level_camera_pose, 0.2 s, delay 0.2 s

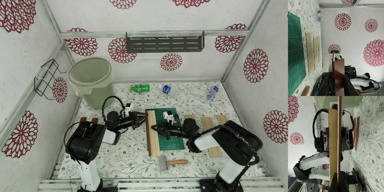R 39 711 375, -98 2 19, 2 100 -3, 2. L -3 709 444, 95 -2 32, -1 -100 -2, 24. Camera 878, -1 77 64, 100 2 0
R510678344402502519502600497002 L499677361595498532499400498024

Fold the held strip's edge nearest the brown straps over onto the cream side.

R510677344402500519500600500000 L499678361595499532500400499023
